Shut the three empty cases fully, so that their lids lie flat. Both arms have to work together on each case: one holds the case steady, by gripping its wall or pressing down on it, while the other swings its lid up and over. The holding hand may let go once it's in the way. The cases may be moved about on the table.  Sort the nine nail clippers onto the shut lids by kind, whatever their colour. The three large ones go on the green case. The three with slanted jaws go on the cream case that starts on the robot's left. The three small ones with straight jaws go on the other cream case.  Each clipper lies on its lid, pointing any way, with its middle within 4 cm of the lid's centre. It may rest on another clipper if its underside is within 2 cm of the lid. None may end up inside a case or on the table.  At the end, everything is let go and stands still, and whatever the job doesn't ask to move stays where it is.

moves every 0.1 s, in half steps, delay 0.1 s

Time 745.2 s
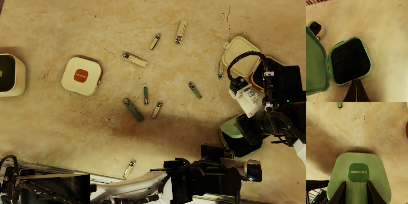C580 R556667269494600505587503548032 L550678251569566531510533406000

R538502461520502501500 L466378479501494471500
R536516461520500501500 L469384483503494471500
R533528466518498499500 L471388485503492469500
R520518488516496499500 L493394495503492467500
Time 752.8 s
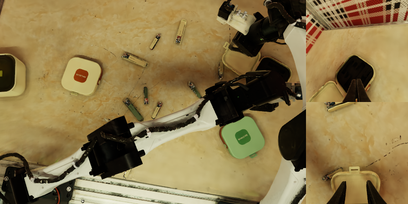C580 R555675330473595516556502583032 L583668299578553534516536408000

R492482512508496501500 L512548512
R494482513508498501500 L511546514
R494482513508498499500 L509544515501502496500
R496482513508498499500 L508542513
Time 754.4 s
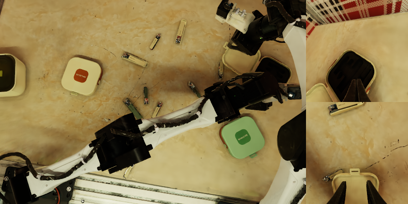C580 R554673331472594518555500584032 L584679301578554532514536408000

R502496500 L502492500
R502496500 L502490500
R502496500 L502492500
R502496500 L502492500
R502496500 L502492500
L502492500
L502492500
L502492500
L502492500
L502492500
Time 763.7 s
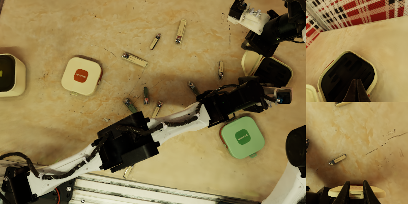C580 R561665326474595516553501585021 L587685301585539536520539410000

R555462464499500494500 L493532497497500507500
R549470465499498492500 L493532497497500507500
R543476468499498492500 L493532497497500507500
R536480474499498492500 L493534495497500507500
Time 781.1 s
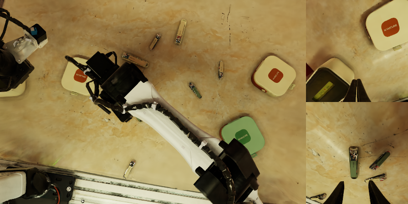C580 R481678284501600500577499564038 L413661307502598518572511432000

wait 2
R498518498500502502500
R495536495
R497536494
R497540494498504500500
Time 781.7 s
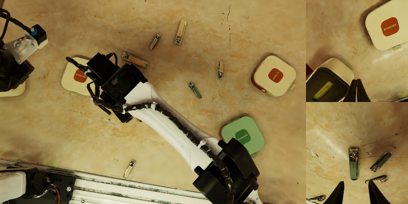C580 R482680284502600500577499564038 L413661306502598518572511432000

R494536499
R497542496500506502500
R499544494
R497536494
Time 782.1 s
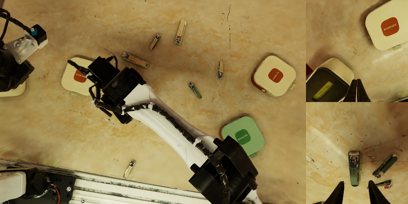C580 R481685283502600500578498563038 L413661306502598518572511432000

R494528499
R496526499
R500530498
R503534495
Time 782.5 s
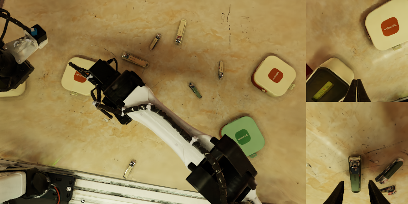C580 R481687284501600501578498563038 L413661306502598518572511432000

R501530496
R501522496
R501516496
R501514496
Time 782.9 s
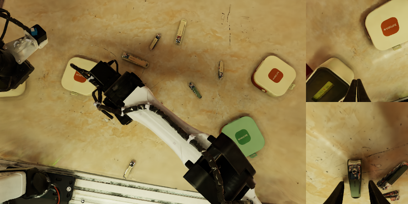C580 R481690284501600501578498563038 L413661306502598518572511432000

R503512495
R503512493
R503510495
R500506498
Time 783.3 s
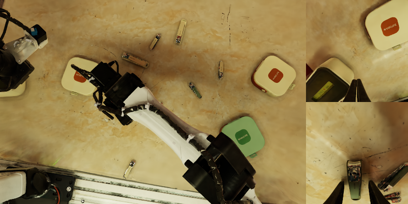C580 R481691283502600501578498562038 L413661306502598518572511432000

hold
hold
hold
hold
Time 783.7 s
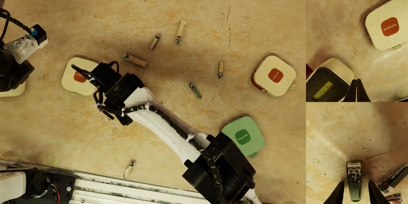C580 R481691283501600501578498562038 L413661306502598518572511432000

hold
R502500498498500500462 L517500507500498498532
R502500498498500500462 L535500512500498498532
R502500498498500500483 L559500522500496498521
R502500498498500500484 L572498532501494496500
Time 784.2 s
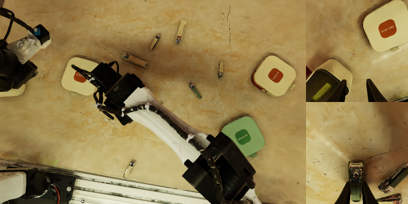C580 R481691283501600501578499562017 L416662306503598517572510431031

R502482498498500500484 L578494541503490495500
R502462498498500500484 L579488545505486495500
R502454502 L564488544508484497500
R514430502 L564488544507484495500
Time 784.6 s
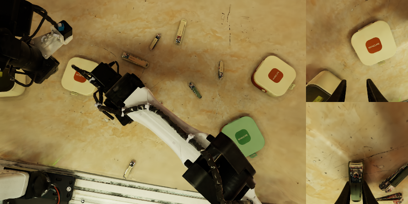C580 R481691283501600499578499562017 L429663310504599516572508431031

R526410500 L568490543507484495500
R534402496 L564490544505486495500
R554398495507498505490 L568490541505486495500
R574410492507498505490 L564490540505486495500
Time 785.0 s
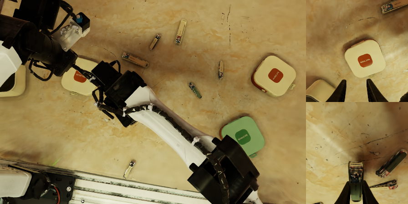C580 R484685281503600497578499562017 L440662314506598517574507434031

R591428485507498503490 L566490540505486495500
R564446493507498505490 L548492530506488497500
R559456498509496507490 L548494530504488497500
R561462500512496508490 L550494532504488497500
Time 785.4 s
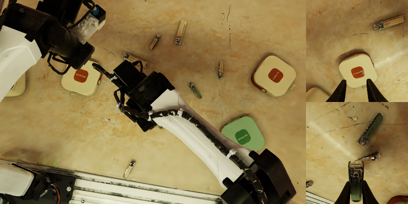C580 R497679277504600496579499561017 L449662318507598518577506436031

R576464493509496507490 L563492538503488495500
R557460502512496508490 L549494528503490495500
R554460505514496510490 L549496524502490498500
R557466502514494510490 L551496526502490498500
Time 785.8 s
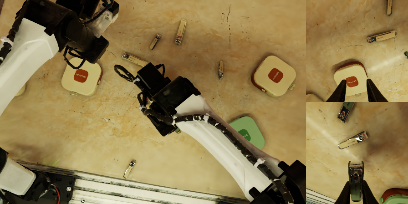C580 R508678274505600495579499561017 L458662322508598519579505439031

R574470493512494508490 L563494534503490495500
R557466502511496506490 L549498524502492498500
R555468503512494508490 L548498522500490498500
R561470500514494508490 L551496526500490498500
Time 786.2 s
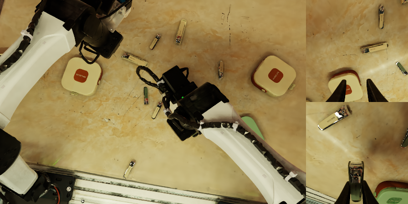C580 R520677272504600495580500561017 L467662325509598520580504441031

R578474491511494506490 L562496532502488498500
R560470498511494504490 L548500522502492498500
R557472500511492504490 L548504518500490498500
R564476495511492504490 L548506520500490500500
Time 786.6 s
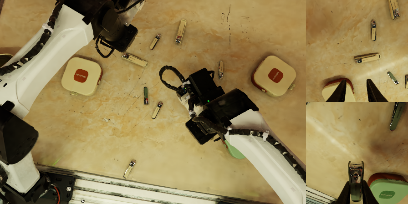C580 R531677269502600496580500560017 L476662328511597520582503443031

R581480486509492503490 L562506530500490498500
R564476493511494502490 L546508523500492500500
R560478496511492502490 L545518517498492500500
R566486493509490503490 L543526515498492500500
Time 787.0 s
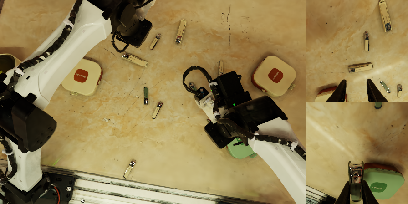C580 R542676267502600497580501560017 L484663332512597521584502445031

R581490486509492503490 L551530524500490498500
R564486493511494502490 L541528517500492500500
R548494498511490502490 L531536515500492500500
R539502502510488500490 L523538514502492500500
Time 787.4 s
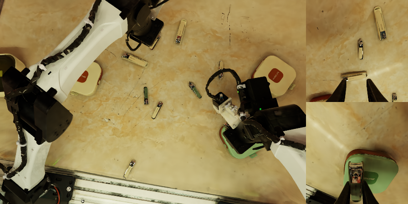C580 R553677263501600496580502560017 L491667334512597520585500447031

R540508499508490501490 L523538516504494499500
R539504502510494500490 L526538520504494497500
R528496507512494500490 L521534515
R516496511512494500490 L515534514
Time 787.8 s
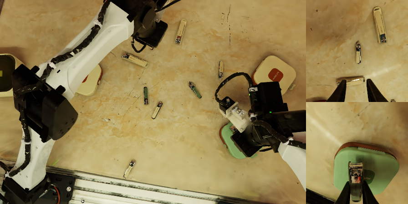C580 R559681261501600495579502561017 L494671335512597520586500449031

R508496513512494500490 L512530512
R506500511510496500490 L510530512
R506502511510496500490 L508534509
R506502511510498500490 L508534509
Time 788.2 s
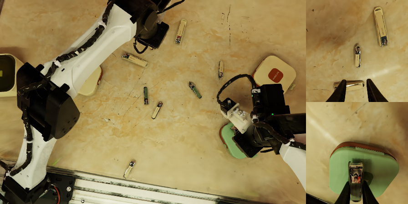C580 R560683261501600496578502563017 L495674336513597521587499450031

R506504511508498501490 L508536509
R506502511508498501490 L508532509
R504498510508498501490 L510526509
R503498508506498499490 L507524507
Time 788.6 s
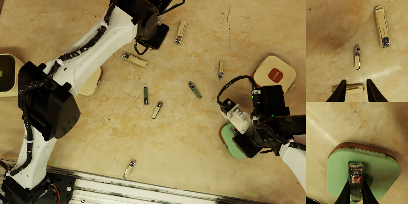C580 R560684262500600497577501563017 L495676336513597521587499450031

R505498507 L505522505
R505498507 L505520503
R503498508 L505520503
R505498505 L505518505
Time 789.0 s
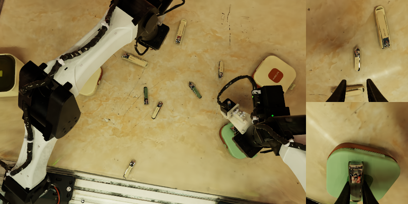C580 R560684262500600498577501564017 L495677336513597521587499450031

R505498505 L503516504
R505498505 L501510504
R505498503 L501502504
R505496503
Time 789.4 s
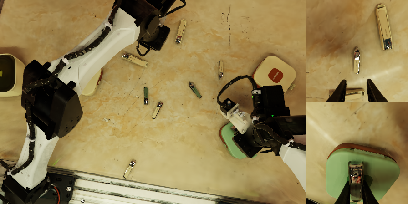C580 R560684262500600498577501564017 L496679336512597521587500450031

R505496503
R505496503
R505496503
R505496503
R503496504
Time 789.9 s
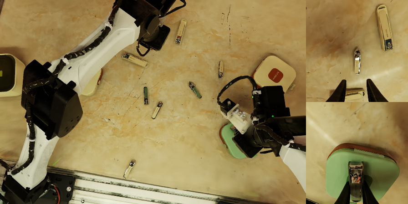C580 R560684262500600499577501564017 L496680337512597521587500451031

R503496504
R502496502
R502496502
hold
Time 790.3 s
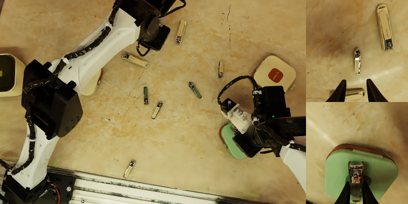C580 R560684262500600500577500564017 L496680337512597521587500451031

hold
hold
hold
hold
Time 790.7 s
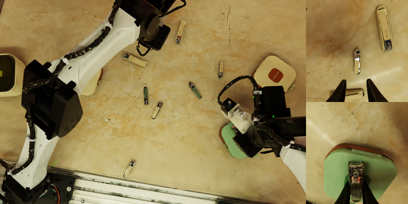C580 R561684262501600500577499564017 L496679337512597522587500451031

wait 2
R498498502500500502514 L502510502500498500500
R498498502500500502507 L503518506
R498478502500500502505 L508530509500496500500
R498458502 L508536513
R475444496500510502500 L511536514502494498500
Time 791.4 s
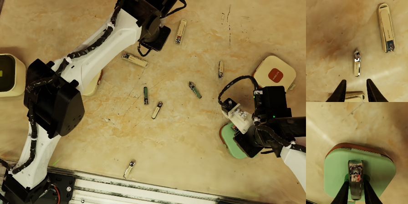C580 R561683263501600500577499564024 L496682337511597521587500451031

R451440488500520500500 L511532516504494497500
R450458478496522501500 L509520515504496497500
R438476470492528501500 L506518513
R434488469492538499500 L506516511
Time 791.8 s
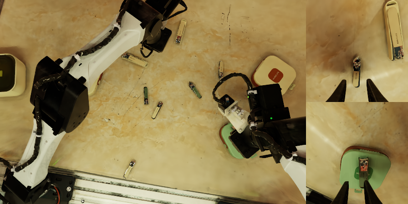C580 R554675263500600504580498560024 L497688338511597521588500453031

R426492472494540499500 L506516511
R419492475498544500500 L506516511
R419494479498552500500 L504514511
R430498483498548498500 L504510510
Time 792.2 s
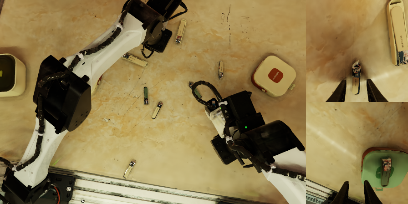C580 R542673258500600501588499548024 L498691339511597521588500453031

R428500484498550498500 L503506508
R426504482496554499500 L501500508
R436506484496546499500 L501500506
R433504485498548498500 L501500506
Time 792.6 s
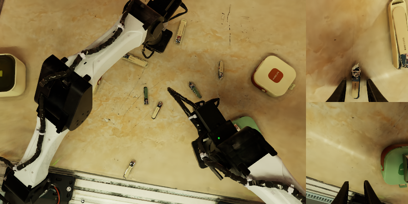C580 R530673255500600501595500531024 L498692339511597521588500453031

R426504484498552498500 L501500506
R433504485498544498500 L499500504
R431506485498546498500
R428506484498550498500
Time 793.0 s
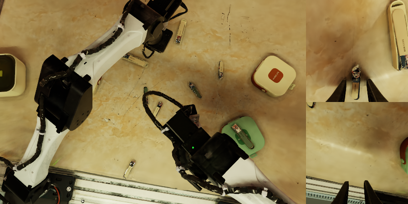C580 R520672252500600501599500512024 L498692340512597522588500453031

R435506485498542498500
R430508482497544496500
R426508482497548496500
R432508483497542496500
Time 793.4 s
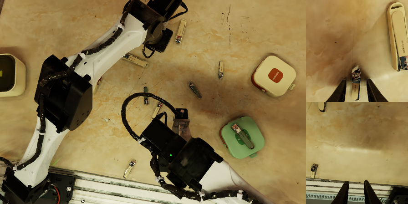C580 R509672249500600501600501493024 L499692340512597522588500453031

R430510482497544496500
R430510480497546496500
R430510480497542496500
R431514477497540494500
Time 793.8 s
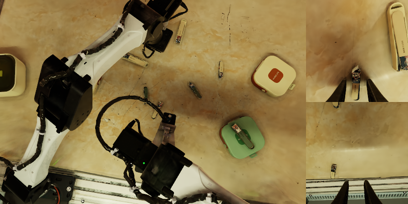C580 R497672247498600501597502475024 L499692340512597522588500453031

R439518478497538494500
R444520479497534492500
R454520481497528492500
R471518487497522492500
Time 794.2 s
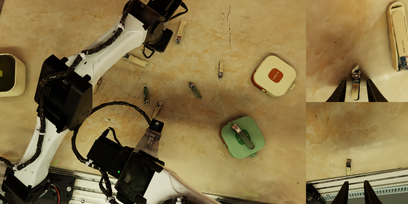C580 R486673244498600501592502461024 L498692340512597522588500453031

R482522487497518492500
R486526488497514492500
R484528487497512492500
R484528487497510492500
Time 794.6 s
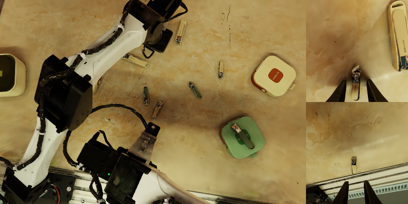C580 R482674244498600500588502453024 L498692340512597522588500453031

R482526489497508494500
R480526491499508496500
R480526491499506496500
R482524491499506496500
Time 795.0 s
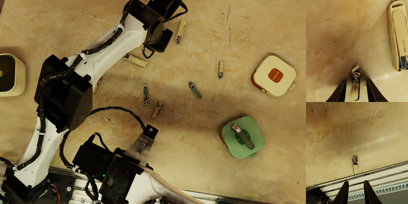C580 R481675243499600500586501450024 L498692340512597522588500453031

R485520494
R489518496
R491518495
R493518495
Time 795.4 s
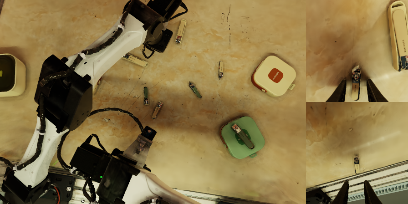C580 R479676242499600500586501448024 L498692340512597522588500453031

R493518495
R495516497
R498508498
hold
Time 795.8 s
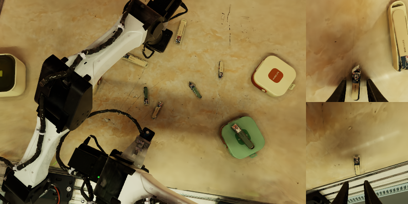C580 R479678241501600499585499448024 L498692340512597522588500453031

hold
hold
hold
hold
R502510500500498498509 L500500500500500500468
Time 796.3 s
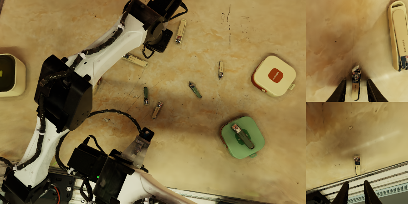C580 R478678242500600499585499448024 L498692340512597522588500453031

R502520500500498498509 L500500500500500500468
R502534498500498498506 L498500500500500500488
R505544495 L500500500500500500490
R509550492 L500478498500500500490
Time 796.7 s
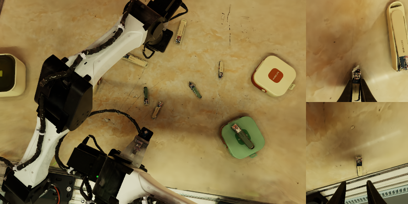C580 R477680242500600500585500448032 L499692340512597522588500453011

R509552494 L500456498500498500490
R508546497 L485430492500494500490
R506540499 L474406488502492500490
R508532497 L476400492506492497490
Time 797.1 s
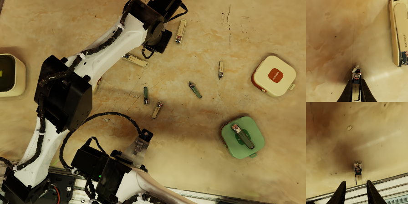C580 R478686241501600499585499448032 L497691338510598520589500454011

R508526497 L459402487507490495490
R510526496 L440420480507488495490
R511526496 L427440474504486497490
R511522496 L426450482507484495490
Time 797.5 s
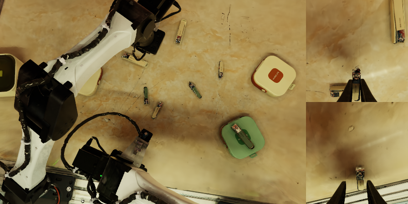C580 R477689242499600500585500448032 L489681332508598518590501457011

R513518494 L433456487513484492490
R513514494 L434462483513484492490
R513514494 L437462486515484491490
R515512493 L437462490515484491490
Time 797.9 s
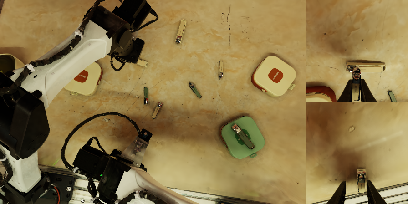C580 R477690242499600500585501448032 L476680325505598517593502464011

R515512493 L436464491515484491490
R513510496 L433466489515484491490
R508506497 L433468487515484491490
R502502500 L435468487513486492490
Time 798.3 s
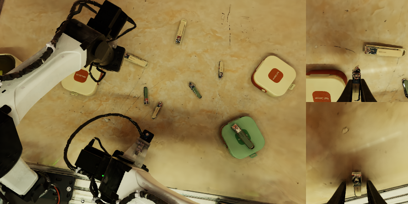C580 R478691241501600499585499448032 L463679318504598518596502471011

L435474487513486494490
L435480487513488494490
L437486486511488494490
L461482498511494494490
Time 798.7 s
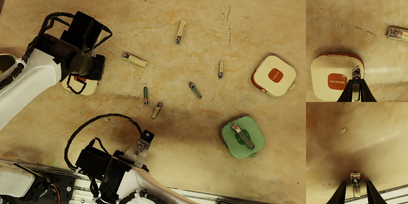C580 R479691241501600499585498448032 L450679312503598520598501480011

L475490506513496494490
L481496507513498494490
L478502504510498496490
L479498508510498496490
